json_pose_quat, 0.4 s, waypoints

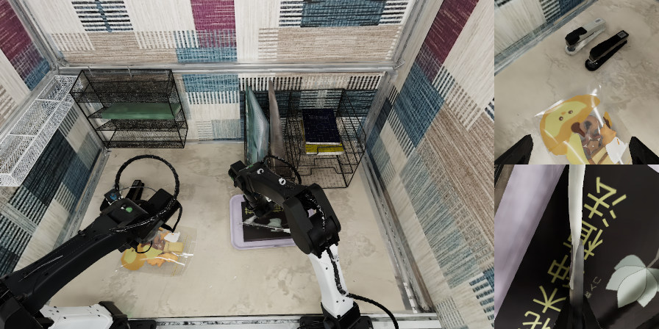R 367 -118 47, 12 -23 -97, -86 -51 2, 8. L 250 268 194, 47 51 -72, 73 -69 -1, 85. Camera -123 -68 909, 63 0 -77, -2 -100 -2
{"right": {"position": [0.367, -0.118, 0.047], "rotation": [0.071, 0.863, -0.488, 0.108], "gripper": 0.008}, "left": {"position": [0.250, 0.268, 0.194], "rotation": [0.154, -0.853, -0.365, -0.341], "gripper": 0.085}}

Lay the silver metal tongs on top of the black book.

{"right": {"position": [0.367, -0.120, 0.036], "rotation": [0.067, 0.868, -0.480, 0.109], "gripper": 0.032}, "left": {"position": [0.250, 0.268, 0.195], "rotation": [0.153, -0.853, -0.365, -0.341]}}
